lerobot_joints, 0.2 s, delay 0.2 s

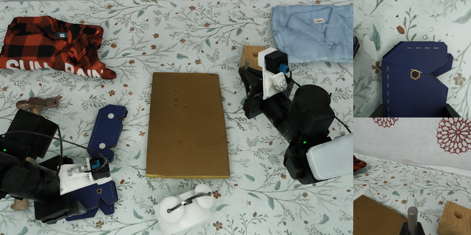R joints 14 108 31 68 -14 -1, 426 -156 117, 88 47 -12, 47 -88 0, 7. L joints -20 72 33 -40 17 53, 185 189 36, 8 -34 -94, -96 -27 2, 60. Camera 3 -1 696, 48 -1 -88, 0 -100 1
{"right_j1.pos": 14.0, "right_j2.pos": 108.3, "right_j3.pos": 31.4, "right_j4.pos": 68.3, "right_j5.pos": -14.1, "right_j6.pos": -1.1, "right_grip.pos": 7, "left_j1.pos": -19.5, "left_j2.pos": 72.5, "left_j3.pos": 33.5, "left_j4.pos": -40.2, "left_j5.pos": 17.1, "left_j6.pos": 52.6, "left_grip.pos": 65}

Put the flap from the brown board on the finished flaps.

{"right_j1.pos": 14.0, "right_j2.pos": 108.3, "right_j3.pos": 31.4, "right_j4.pos": 68.3, "right_j5.pos": -14.1, "right_j6.pos": -1.1, "right_grip.pos": 0, "left_j1.pos": -19.2, "left_j2.pos": 72.5, "left_j3.pos": 33.5, "left_j4.pos": -39.5, "left_j5.pos": 18.4, "left_j6.pos": 53.0, "left_grip.pos": 42}
